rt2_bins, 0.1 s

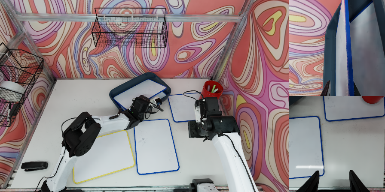R 226 -302 205, 41 -1 -91, 0 -100 1, 50. L 490 -66 98, 93 -11 -36, -37 -26 -89, 29. Camera -120 -74 868, 63 0 -77, -1 -100 0

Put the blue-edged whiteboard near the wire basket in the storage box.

0 128 128 128 128 128 128 121 128 128 128 121 139 128 147
